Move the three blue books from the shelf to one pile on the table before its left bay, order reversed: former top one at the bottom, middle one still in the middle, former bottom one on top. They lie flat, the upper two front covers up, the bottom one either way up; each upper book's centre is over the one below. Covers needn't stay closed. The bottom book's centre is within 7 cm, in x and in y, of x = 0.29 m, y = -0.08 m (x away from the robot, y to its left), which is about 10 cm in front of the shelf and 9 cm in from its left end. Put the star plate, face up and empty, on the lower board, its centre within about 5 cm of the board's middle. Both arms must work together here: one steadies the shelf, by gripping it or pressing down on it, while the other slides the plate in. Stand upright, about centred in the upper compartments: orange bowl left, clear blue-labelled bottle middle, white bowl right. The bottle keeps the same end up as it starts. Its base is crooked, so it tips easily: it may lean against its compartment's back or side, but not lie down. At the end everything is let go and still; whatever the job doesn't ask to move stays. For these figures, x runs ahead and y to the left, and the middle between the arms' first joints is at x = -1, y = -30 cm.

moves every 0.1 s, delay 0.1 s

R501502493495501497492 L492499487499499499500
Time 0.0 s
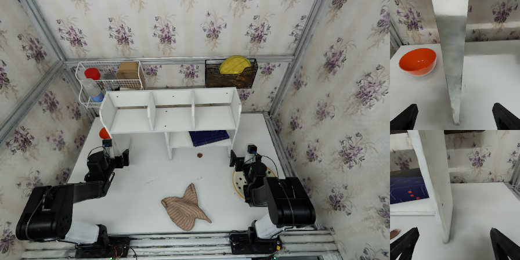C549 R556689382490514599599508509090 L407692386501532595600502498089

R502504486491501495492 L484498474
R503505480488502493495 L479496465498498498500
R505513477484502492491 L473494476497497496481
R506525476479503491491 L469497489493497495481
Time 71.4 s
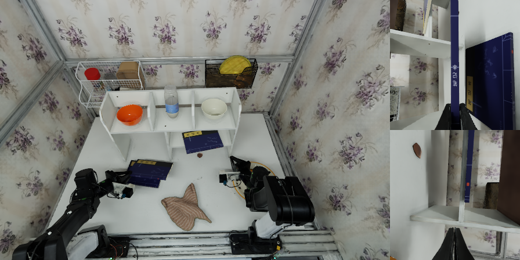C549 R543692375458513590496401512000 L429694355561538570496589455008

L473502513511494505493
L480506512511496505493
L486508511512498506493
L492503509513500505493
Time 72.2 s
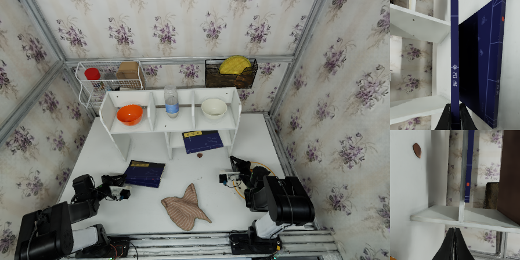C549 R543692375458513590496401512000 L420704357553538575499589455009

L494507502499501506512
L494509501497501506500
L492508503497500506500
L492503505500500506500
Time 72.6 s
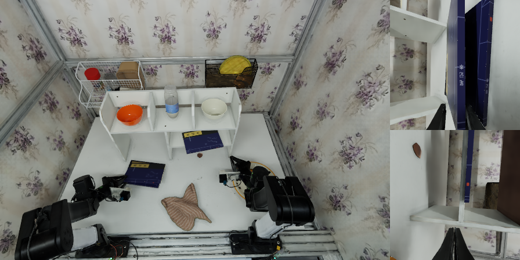C549 R543692375458513590496401512000 L420708356554543572498587450020

L492503505500500506506
L492503505500500506506
L491503505499500506500
L491504505499499506500
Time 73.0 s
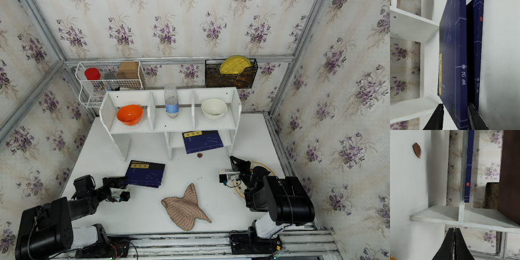C549 R543692375458513590496401512000 L419711354554548569497583445026

L491504505499499506500
L492503505500499506500
L492500506502500505500
L493497508504500505500
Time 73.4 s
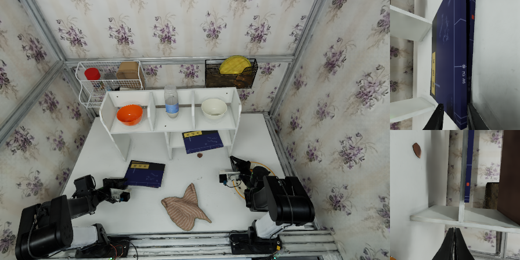C549 R543692375458513590496401512000 L419713353554552567497580440026

L493496508504500505500
L494495509505500505500
L494494509505500505500
L494494508505500504500
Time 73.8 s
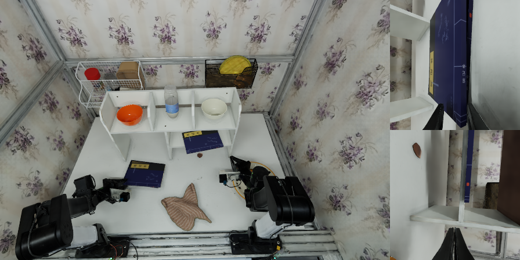C549 R543692375458513590496401512000 L418713353553553566496580440026

L496495506504500503500
L497497504503500502500
L498498503
L499499502
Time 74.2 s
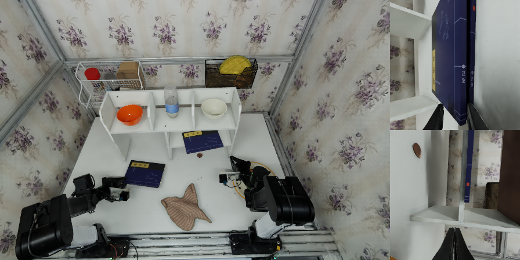C549 R543692375458513590496401512000 L417712355552552568493582443026

hold
hold
hold
hold
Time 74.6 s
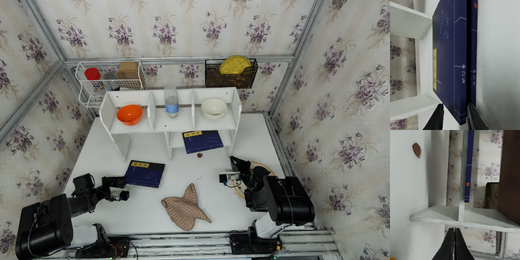C549 R543692375458513590496401512000 L417712355551552569493582443026

R505496494497507499500 L500499489
R509493487494514498500 L499498479
R513492481491520498500 L500499480
R516504476485523498500 L506504481497502498500
R519524478478523499514 L512495484499503496500
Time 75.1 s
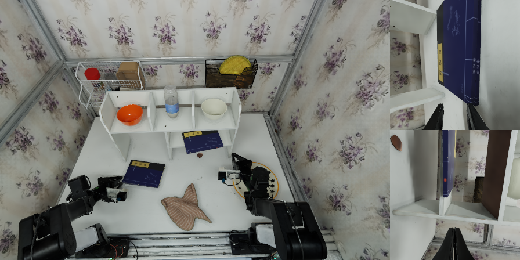C549 R544681372467507594496400506000 L414709354548550572492584447026

R521535480475523499506 L513479486504501495500
R521535482475522498500 L514466488509501495500
R519528482478521499500 L525471493508501494500
R517519481481520499500 L536484497505502493500
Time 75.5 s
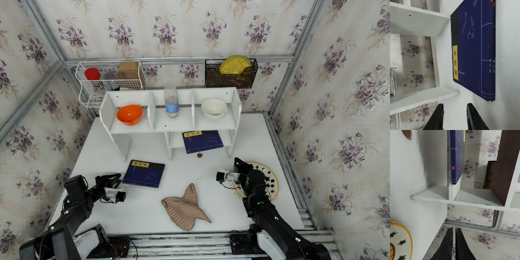C549 R547684366485522596498402522002 L415699354547542578489590458026

R517517480483519500500 L542492502503503494500
R516518478483518500507 L536492510505499496500
R516519477484518500507 L531487517508496498500
R514517476484518501500 L530486520510495499500
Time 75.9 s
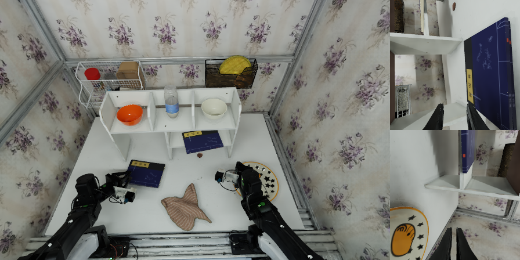C549 R549686361498534594503406534007 L430694354556535576488593466026

R514516476485517502505 L530487520511493499500
R514514475485517502505 L529486520512491498500
R514515474486517502500 L530483520513490498500
R513515474486517502505 L530481519514488497507
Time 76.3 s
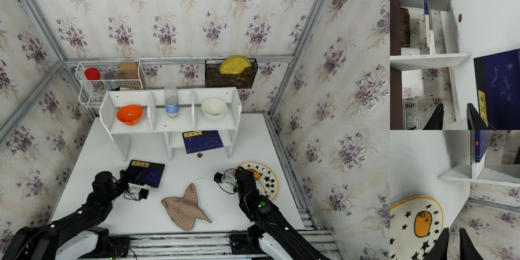C549 R550688355509545589511411545013 L444693358558531576485595473026

R513515474486517502505 L530480518513486496507
R514514473486517502500 L531477519514485494500
R514513473486517502506 L531475520514483492507
R514512472487517502506 L531477518513482491507
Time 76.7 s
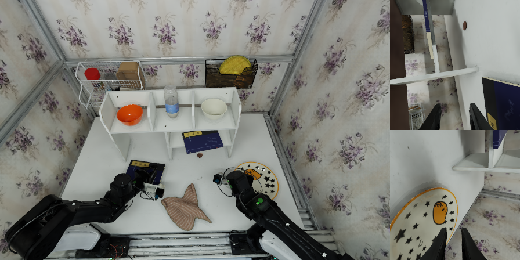C549 R551691349517557580521418554019 L459694361554526580484596479033

R513512472487517502500 L531478516513482491500
R513512472487516501505 L531479515512482490506
R513511472487516501505 L530481514511482490506
R514510471487516501500 L530483512510482490500
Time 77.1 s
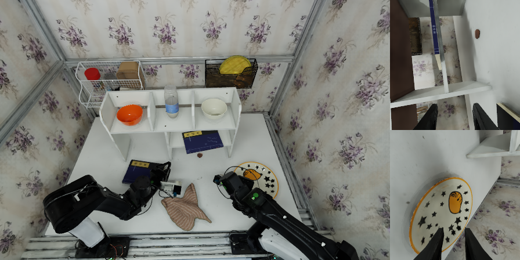C549 R552695343525568569532427560026 L474692364548518586487598487042

R513511471487515501506 L530485510510483491507
R512514470487515502506 L530488509509483491507
R510516471487513502500 L527491508508484492500
R509513476490510501500 L516492506506487494500
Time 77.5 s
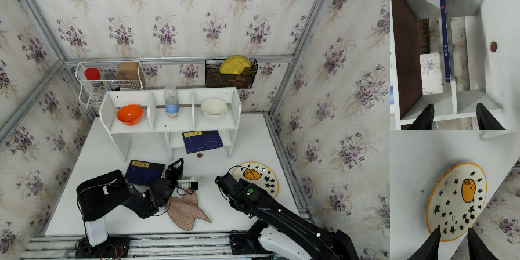C549 R554698337531576557542435563033 L488690367539507592494600495049

R507515482492507501500 L502493503504490496500
R506518486494505500500 L493495501502493498500
R506521488495503499500 L493497500501495499500
R507523488495502498500 L495498499501497499500
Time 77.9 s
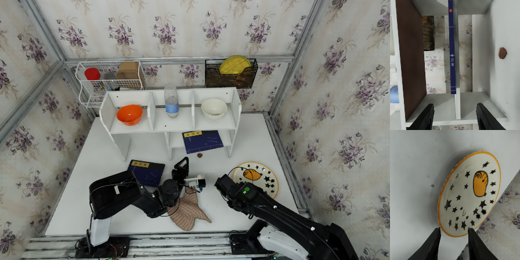C549 R554702334533580551548439563033 L492689368533503594497600498049

R505520490496501498500 L496498499501497499500
R504516492 L496498499
R503514493 L497499499
R504513492 L498500499
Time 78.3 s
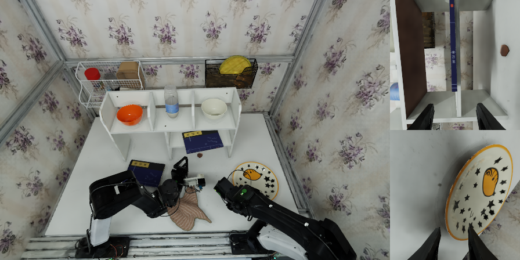C549 R555708333535581548549441564033 L491688368530502595498600499049

R505514492497500498500
R505513492497500498500 L500502499
R505510492497500498500 L500503499
R505507492497500498500 L500503499
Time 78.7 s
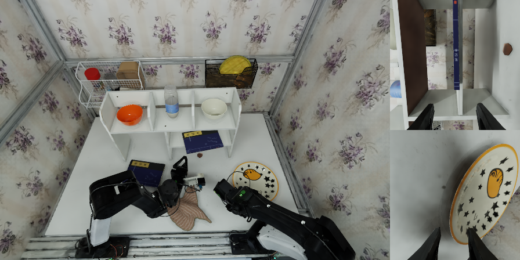C549 R554710332534581548550441564033 L490688368529501596499600499049

R506506492497500498500 L500503499
R506506492497500498500 L500502499
R507506491497500497500 L500502499
R507505491496500497500 L500502499
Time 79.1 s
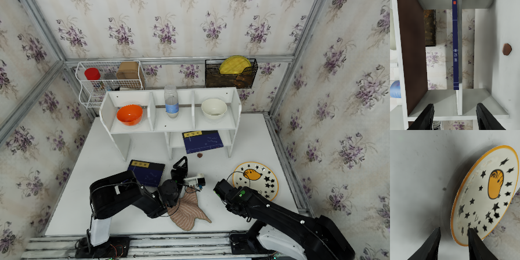C549 R554711333534581548551441563033 L490688368529501596499600499049

R506504492497500497500
R504502495498500498500
R504502496
R503501497
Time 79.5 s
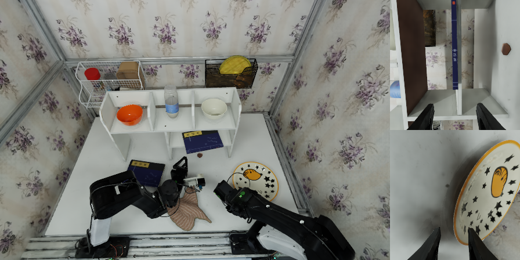C549 R555712331535581547550442564033 L490688368529501596498600499049

R502500498
hold
hold
hold
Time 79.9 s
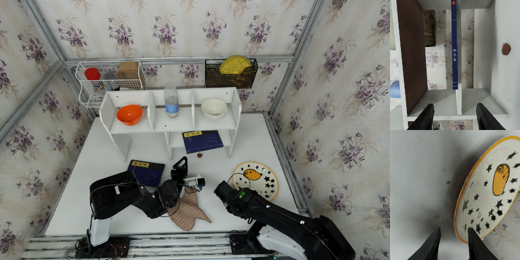C549 R556712331536581546550442565033 L490688368529501596498600499049

hold
R504506505504500497500 L504501513
R508513509508501493500 L507501526
R512510517513501490500 L511500533
R512501525517501490500 L512496536
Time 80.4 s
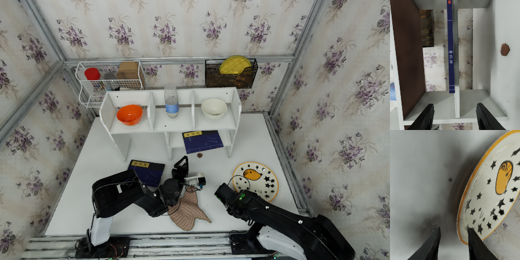C549 R558715330539579547547439564033 L491689371528502596498600499049

R511493531520501491500 L513496532
R510490531520500492500 L513498528
R509491526516500492500 L510499522
R508491523514499492495 L507499514
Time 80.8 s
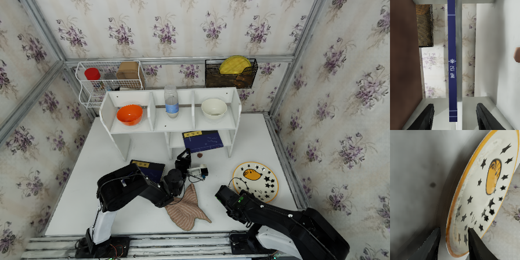C549 R562717335546569556541427555033 L494689381527501596499600499049

R508491522512499493495 L505498507
R508491520512500493500 L504497505
R507491519511500493500 L503496505
R504490516510500494500 L503496505
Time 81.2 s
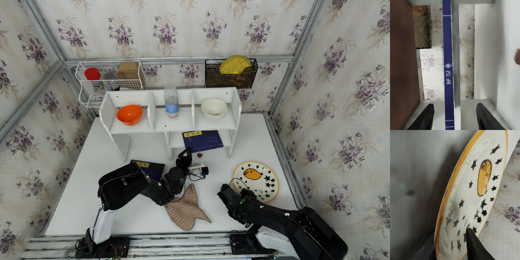C549 R565717339550561562536421550029 L495690382528502596498600498049

R504492515509500496500 L503495505
R505493515508501497500 L502496505
R506495515508501497500 L501497503
R504495513506501497500
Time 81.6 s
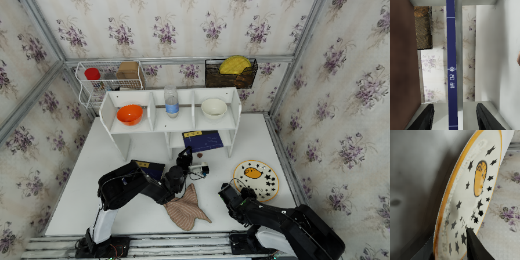C549 R566717341551556565533418546029 L495689383529502596498600499049

R502495510505500498500
R501495508504500498500
R501495506504501499500
R501495506503501499500
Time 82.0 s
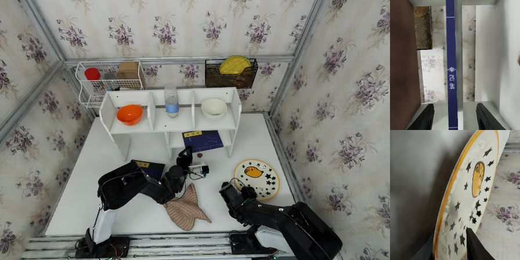C549 R566717343552554566531416544029 L495689383529502596498600498049

R502495505503501499471 L500499500500500500460
R501495505503501499471 L500499500500500500460
R501496504503501500490 L500499500500500500468
R501496503 L500501500500500500490
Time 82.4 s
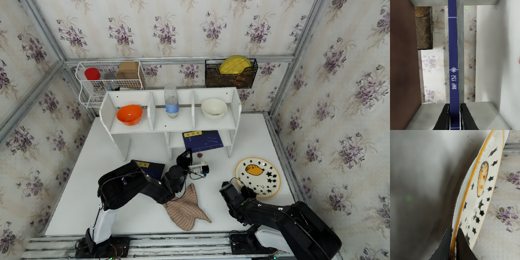C549 R567717343552554566531416544004 L495688384529501596499600499010

R501496503503501500500 L499502500499500501492
R500496503 L499502500499500501492
R500497502 L499502500499500501492
R501497501 L499502500
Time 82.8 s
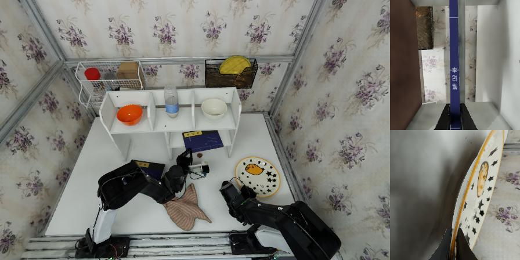C549 R566716344552553567531415543004 L496688384529501596499600499009

R501498500 L499502500
R501498500 L499502500
L499502500
L499502500
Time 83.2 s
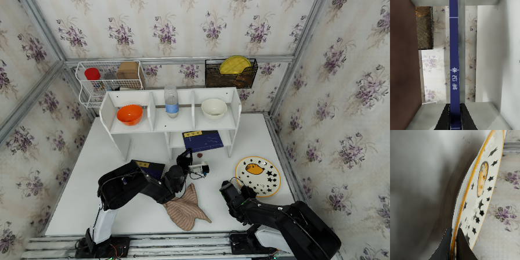C549 R567716344552552567531415542004 L496688384529501596499600499009

L499502499
L499502500
L499502499
L499502499
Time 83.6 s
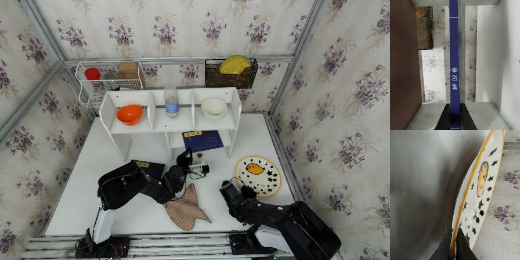C549 R567716344553552567531415542004 L495688384529501596499600499009

L499502499
L499503499
L499503499
L499503499
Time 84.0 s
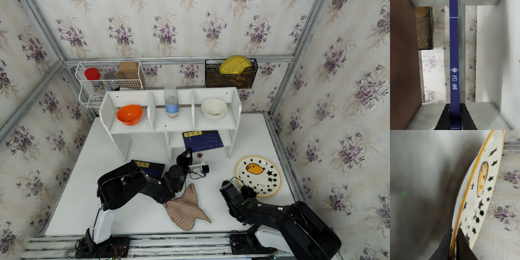C549 R567716344553552567531415542004 L495688384529502596499600499009

L499489499
L499476499501500500492
L500470488501505500492
L502467477502511499492
L505472465503518497492
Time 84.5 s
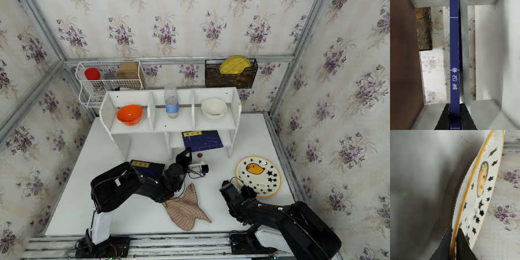C549 R567716344553552567531415541004 L494686382531506595495600496009

L510475457504523495492
L513478465505520494492
R500485500 L517479460505522493492
R500470500 L520479455505525493492
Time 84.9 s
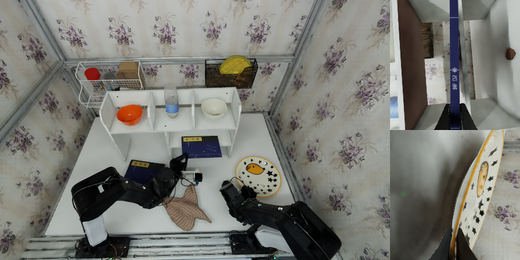C549 R567716344553552567531415542004 L492684373544509589492600494009

R499469502 L518478460505522493492
R500466499 L513478459504523493492
R504468492494498496496 L507478459503524493492
R505471490494498496496 L501471464504520490492
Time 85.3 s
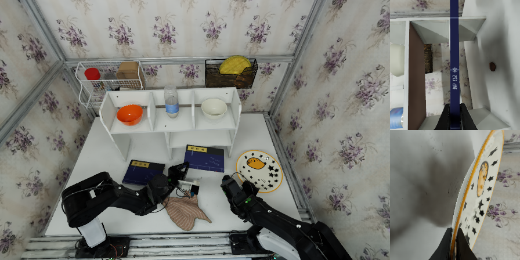C549 R566705345551551569534414538004 L493687361560514579488599492009

R506466489495496497496 L491464475504516489492
R506466486494495497496 L481462487503512488492
R507464483493493497496 L469464494501509489492
R504475487494494498496 L480466496502506489492
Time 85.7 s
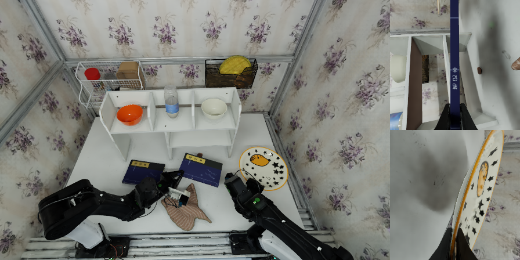C549 R568693343550550571533413538004 L486688353570519569485598488009

R499478486492491497496 L482470495501507490492
R495478485492489497496 L479473496500507491492
R492471484493486498496 L468474497500506492492
R491476489495488500496 L478472499502505492492
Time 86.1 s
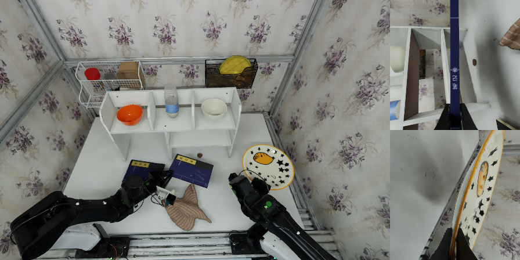C549 R569683338547550573529413540004 L475687352571523566486597482009

R487483490495487500496 L481475496501507493492
R480491491493485499496 L479479496500508495492
R474488491495482500496 L469480497500508496492
R480489494497487502496 L480478497503507496492
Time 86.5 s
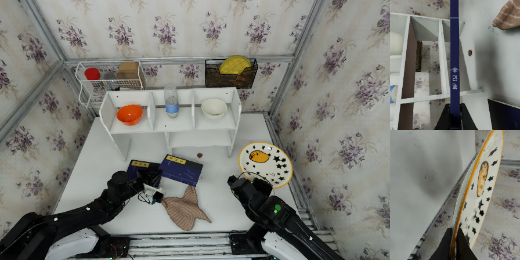C549 R565676336537551578522414546004 L463686353571526565487596475009

R480492494497489501496 L482484495503508497492
R477493494497488500496 L481488495502508498492
R471491495498485500496 L471487499502505498492
R470489496499485501496 L469487502504502499492
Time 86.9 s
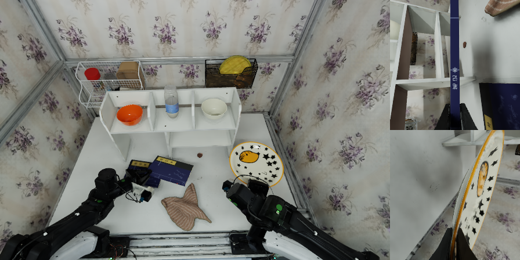C549 R558674334524553581514415551004 L451687353571530564488594468009

R471489496500486501496 L471489502505502499492
R472489497501486501496 L475489503506502499492
R467490498502485501496 L474491506506499500492
R464490500502485501496 L474494508507497501492
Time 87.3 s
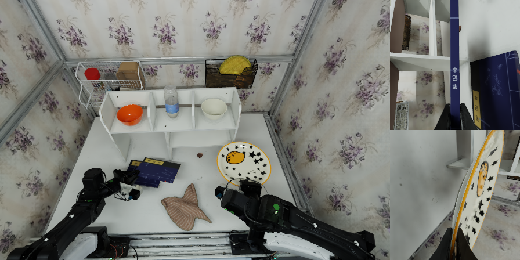C549 R548672332510553584506415553004 L438690354566534567491592462009

R464490501503485501496 L477495509507497501492
R458491504504484502496 L474498511507495501492
R453492504505482502496 L471499512507494502492
R453494504504483502496 L473496513508495502492
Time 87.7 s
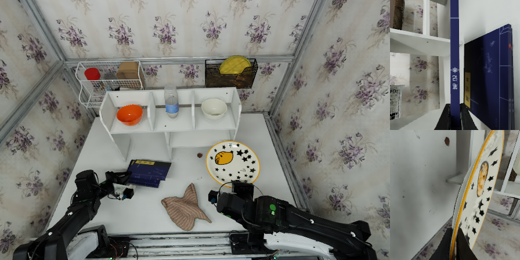C549 R539670332498551586498414551004 L427696355558538572495590456009

R449498504504481501496 L480496513511498503492
R447501504504480501496 L488497513512500503492
R448501503503480502496 L493497512513502503492
R458499501501484503496 L497488512514503503492
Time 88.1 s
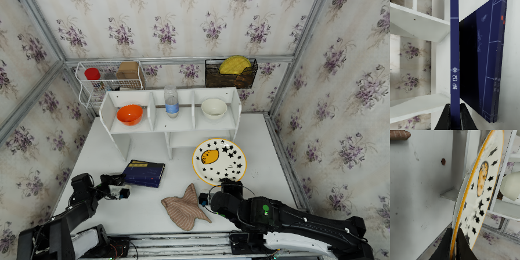C549 R530669334488547587491412546004 L420702356552542575499588452009

R470497499500488504496 L498486510511502503492
R479497498500492504496 L498492507506501503514
R485498498499494503496 L497499505503501503506
R486500498499495503496 L495505503499502504511
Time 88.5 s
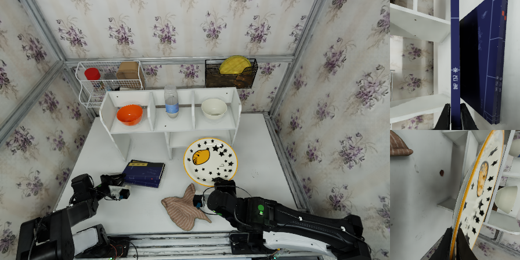C549 R523669335480545587486411543005 L420703357552539576498589455014

R487500498499495503496 L495508502497501504500
R489500498499496503496 L495506504497502504500
R492501498499497502496 L495498508501502505500
R495501499 L494495510502501505506
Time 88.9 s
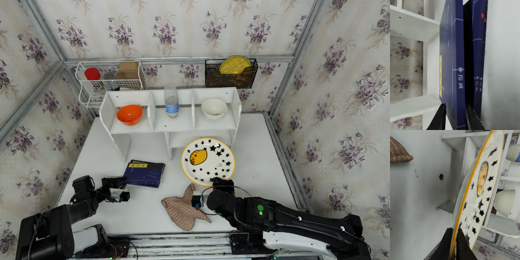C549 R521669334476545586487411543005 L419708354553546572498585447020

R498501499 L493494510502501505506
L493496510502501504500
L493496510502501504500
L493497510501501504500
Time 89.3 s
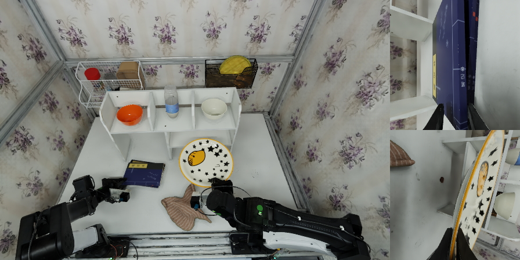C549 R519669334474546585487411544005 L419711353553551568497581442025

L494495510503501504500
L494492512505501504500
L494490513506501504500
L495489513506501504500
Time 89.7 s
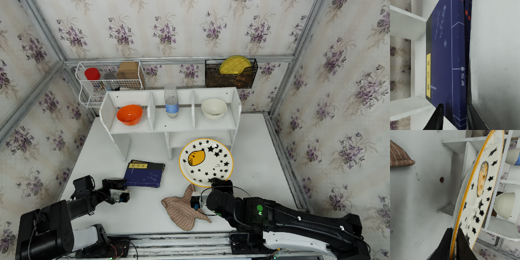C549 R519669334474546585487411544005 L419713352552554566496579439025

L495489514507501504500
L495488515507501503500
L496489513507501503500
L497491510506501502500
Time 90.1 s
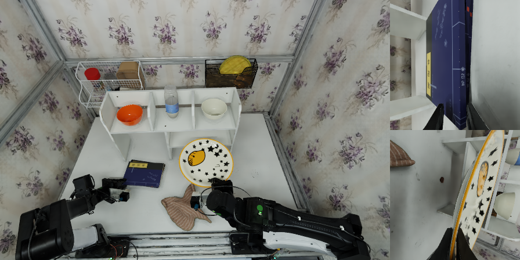C549 R519669334474546585487411544005 L418712353552554567495580440025

L499494505504501501500
L500497503
L501498501
hold
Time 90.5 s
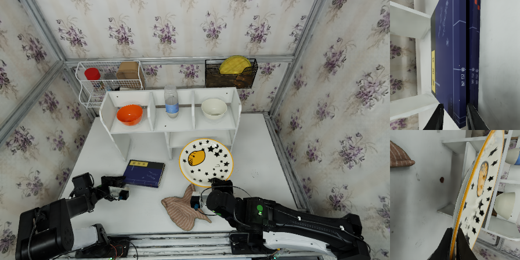C549 R519669334474546585487411544005 L417710355551552568493582443025

hold
hold
L500498489
L499497479
L500498480
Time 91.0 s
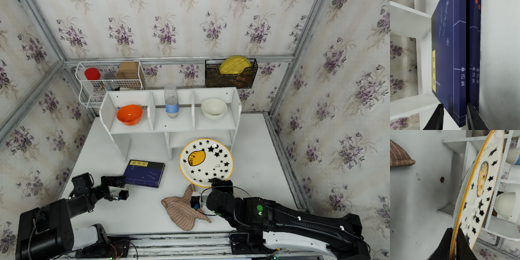C549 R519669334474546585487411544005 L416709355550551569493583444025

L505505482497501498500
L508498484497500495500
L506483486501497494500
L505468489505495493500
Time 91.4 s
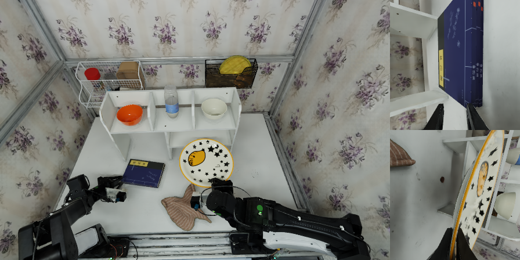C549 R519669334474546585487411544005 L415705353550548572491586449025

L505480489501495492500
L504489494495491485500
L500491499492487479500
L498490504491483475506
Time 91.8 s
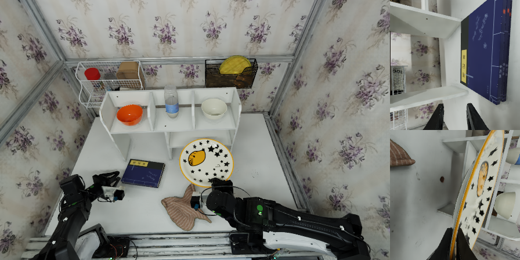C549 R519669334475546585487411544005 L416693353548538579494591459025

L496487508492481475506
L495489510491479475506
L492491512490478475500
L489490513491476475500
